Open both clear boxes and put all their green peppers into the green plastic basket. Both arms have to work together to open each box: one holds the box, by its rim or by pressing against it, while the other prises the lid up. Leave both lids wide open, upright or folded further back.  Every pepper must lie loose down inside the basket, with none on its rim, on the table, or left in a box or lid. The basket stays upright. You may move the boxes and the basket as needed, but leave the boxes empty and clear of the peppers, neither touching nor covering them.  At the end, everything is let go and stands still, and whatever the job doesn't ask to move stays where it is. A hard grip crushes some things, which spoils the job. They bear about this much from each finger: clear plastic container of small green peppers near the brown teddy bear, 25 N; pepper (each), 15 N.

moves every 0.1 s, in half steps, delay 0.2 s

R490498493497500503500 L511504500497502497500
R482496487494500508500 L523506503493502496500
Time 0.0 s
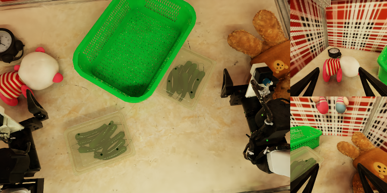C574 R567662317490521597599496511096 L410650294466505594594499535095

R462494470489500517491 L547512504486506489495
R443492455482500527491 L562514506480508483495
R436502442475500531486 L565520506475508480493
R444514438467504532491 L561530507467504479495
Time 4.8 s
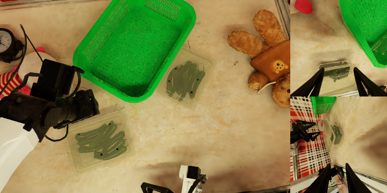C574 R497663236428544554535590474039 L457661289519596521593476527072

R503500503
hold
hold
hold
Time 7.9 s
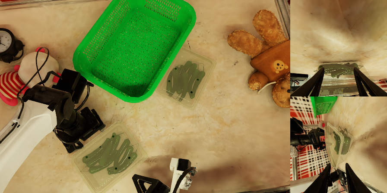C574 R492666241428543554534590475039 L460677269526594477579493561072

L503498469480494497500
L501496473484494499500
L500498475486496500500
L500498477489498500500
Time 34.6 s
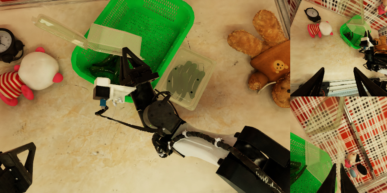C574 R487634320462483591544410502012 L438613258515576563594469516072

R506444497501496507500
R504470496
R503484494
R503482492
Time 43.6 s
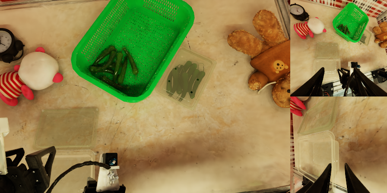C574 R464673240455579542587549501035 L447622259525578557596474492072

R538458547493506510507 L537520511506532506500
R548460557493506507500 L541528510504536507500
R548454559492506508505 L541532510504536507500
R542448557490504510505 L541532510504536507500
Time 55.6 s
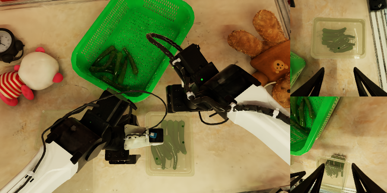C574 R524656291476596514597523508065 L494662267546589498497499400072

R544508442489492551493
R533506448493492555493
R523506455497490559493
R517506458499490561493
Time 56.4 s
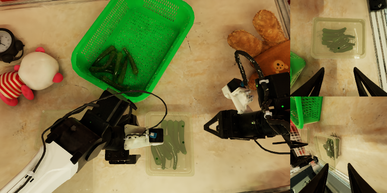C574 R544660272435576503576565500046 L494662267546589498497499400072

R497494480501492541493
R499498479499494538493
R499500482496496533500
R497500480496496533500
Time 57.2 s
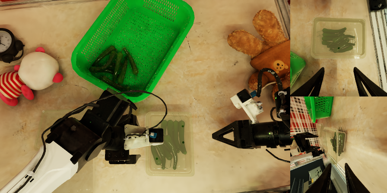C574 R547661267416554500554584502035 L494662267546589498497499400072

R496492487496500524500
R497494492494502520500
R497496492493502516500
R496494493494502511500
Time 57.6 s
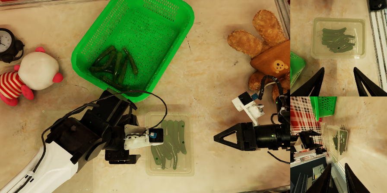C574 R547661266412547499547588502035 L494662267546589498497499400072

R496496496493502510500
R496496496493504510500
R496496496493504510500
R497496497493504507500
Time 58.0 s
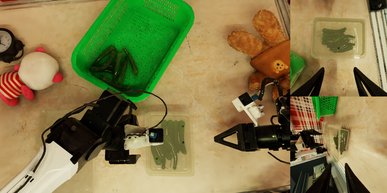C574 R547661266411546499546589503035 L494662267546589498497499400072

R499498499494502506500
hold
hold
hold
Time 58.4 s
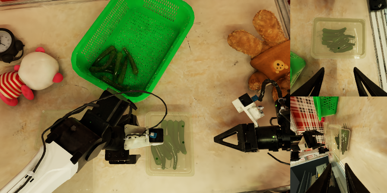C574 R547661265409542499542591500035 L494662267546589498497499400072

hold
hold
R483510500 L500508500
R466518497501504499500 L497516500
R452526497 L494536500499502501500
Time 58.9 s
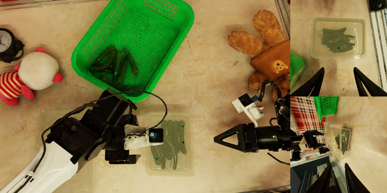C574 R547661265409542499542591499035 L494663267546589498497499400071

R448524507504508499500 L493552501
R467514524506510500500 L499562504500506500500
R483506531506510500500 L504560507
R496498533507510501500 L508544511
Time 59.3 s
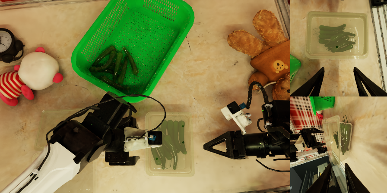C574 R539666261410543497543590497035 L493670265545589496496497400071

R497496523507506501500 L517528511504502496500
R497496517507504501500 L523518511504502496500
R499496513506502500500 L524516507
R499496510506500500500 L517514503
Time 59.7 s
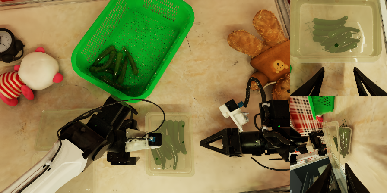C574 R539666264409542500542590496035 L494675266546589497495499400071

R499498504 L520508500
R497498503 L520506500
L521506499
L517504503
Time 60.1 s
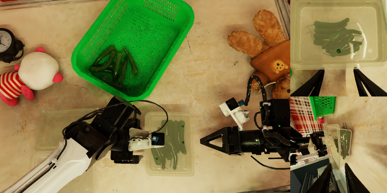C574 R538665265409542502542591497035 L496677266546589497494500400071

L517500506
L517498509
L517496509
L514494509
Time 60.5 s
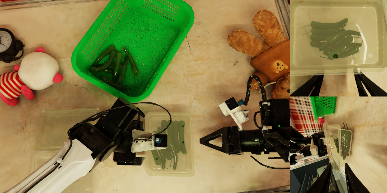C574 R538665265409542501542591498035 L497678265546589496494498400071

L513492510
L513492510
L513492510
L511494508
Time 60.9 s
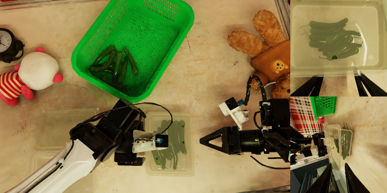C574 R538665265409542501542591498035 L498678265545589496494498400071

L506496506
hold
hold
hold
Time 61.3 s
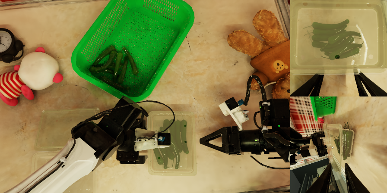C574 R538665265409542501542591498035 L499677267546589497495499400071

L503500500
L506500500
L513500499
L518500499
L523500500
L524500501
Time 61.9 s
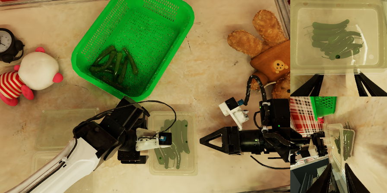C574 R538665265409542501542591498035 L501677266546589496495499400071

L521500501
L518500501
L513500501
L507500501
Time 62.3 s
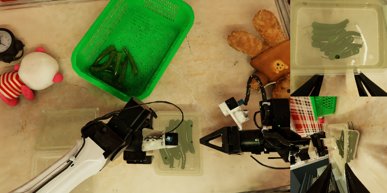C574 R538665265409542501542591498035 L504677266546589496494499400071

L504500501
R497500500 L504498501
R493500499 L506498500
R489500500 L506498500
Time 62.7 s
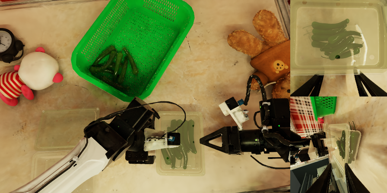C574 R538665265409542501542591498035 L505677266546589496495499400071

R487500501 L506498500
R486502503 L507498501
R489502503 L506498500
R490502501
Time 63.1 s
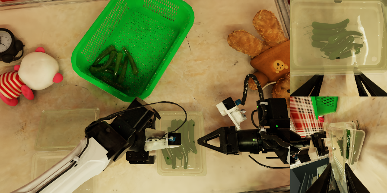C574 R536664265409542500542591499035 L505677266546589497495499400071

R493498501 L501500499
R494494500
R499490499 L503500500
R500488500
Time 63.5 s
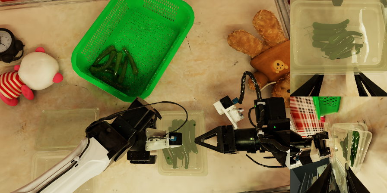C574 R534663265409541500541591499035 L506677267546589497495499400071

R501486501 L504500499
R500484503
R500486503
R500486503
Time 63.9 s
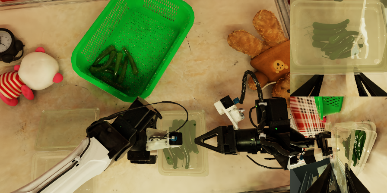C574 R534660265409541500541591499035 L506677267546589497495499400071

R503486503
R503490503
R503494503
R503496503 L501500499
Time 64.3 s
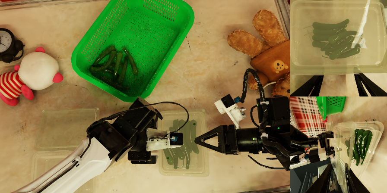C574 R533657265409541500541591499035 L506677267546589497495499400071

R504498504
R503500506
R503502506
R503502506
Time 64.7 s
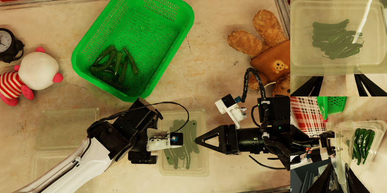C574 R534656264409541500541591498035 L507677266546589497495499400071

R503502506
R503502506
R501502504
R501502504
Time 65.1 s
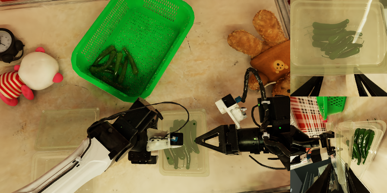C574 R534656264409542500542591497035 L507677266546589497495499400071

hold
hold
hold
hold
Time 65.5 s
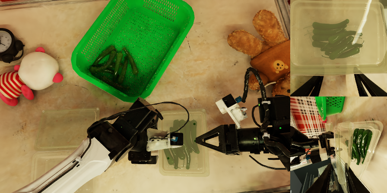C574 R534657265410543501543590497035 L507677266546589497495499400071

hold
hold
hold
hold
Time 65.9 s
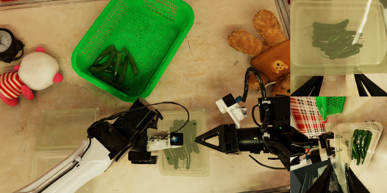C574 R534657265410543501543590497035 L507677266546589497495499400071

L493494501
L487488501
R499496499 L465472496501494501500
R497492500 L442458490503492503500
R494484500500500500507 L421446483504486504500
R493478499500500500507 L405448479504482507500
R492476497500500500505 L400460473503480511500
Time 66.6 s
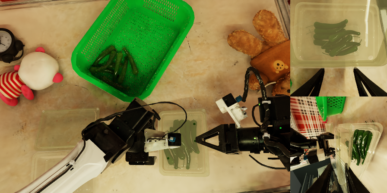C574 R533656265409542501542591498037 L502672266547588500498501400071

R490476496497500500507 L397470470500478514500
R490476496496500499506 L395474469500476514500
R489474494493500499500 L395474469500476514500
R493482496493500499500 L419486473499482513500
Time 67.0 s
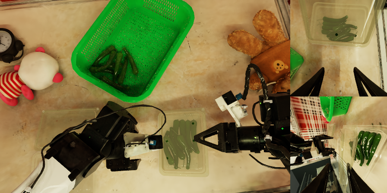C574 R532652265409542502542591501047 L490664263545589507507505400071

R489478494493500499500 L421488472499482513500
R486476494493502499500 L415488469497480514500
R480468494494500497500 L401482466497476514500
R487476496 L421486472499482513500
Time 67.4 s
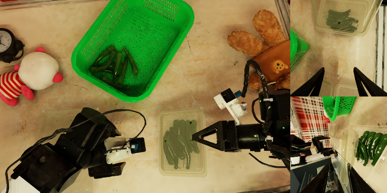C574 R530648265409542501542591500047 L480659261541590513516507401071

R483474500494502497500 L421490469499482513500
R479476499493504499500 L415492466497482514500
R470468499496504499500 L401484463497478514500
R477474503 L424488469497486511500
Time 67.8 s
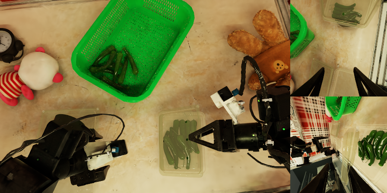C574 R527643264409542499542591500047 L469653259537591519526510404071

R475474508 L427490466496488513500
R469476511 L422486465499488513500
R460470511 L410472466501482513500
R472474514 L431474470504488510500
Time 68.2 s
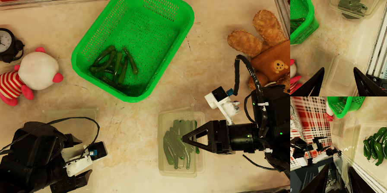C574 R523640264410543499543590499047 L459651256533592522534510406071

R465478516500506500500 L434474470503490511500
R456482516500506500500 L428476467500490511500
R453484513 L428476470500488511500
R445484518503506500500 L442476470501492510500
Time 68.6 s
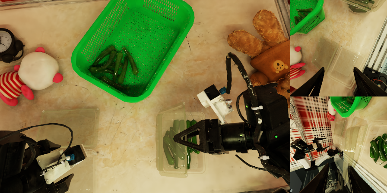C574 R516636263410543497543590498047 L447646253526593527544514411071

R436486521503508500500 L458484469500498508500
R425492521504508501500 L472492475499500507500
R421498523504510501500 L483496480
R421506525504510501500 L493498484
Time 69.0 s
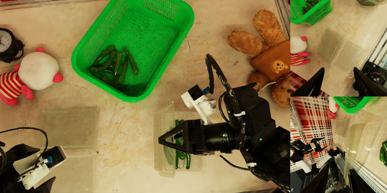C574 R508635262410544496544590498047 L440642252522593530548516414071

R421510528506510503500 L494498486
R424516528507510504500 L494498489
R426522528508510506500 L494498492
R435524525507510507500 L496498493
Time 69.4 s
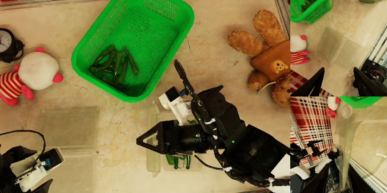C574 R495639262411546495546589497047 L439642250521593529547516413071

R441526525507510507500 L497500494
R470508524507508507500
R497494520507508507500
R531478511510504501500
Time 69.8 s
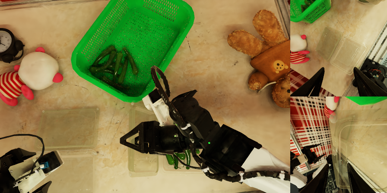C574 R486645264411546497546589497047 L439642249521593529547517413071

R554470503513498496500
R564484493518490487500
R559504480523480477500
R548526472525472469500
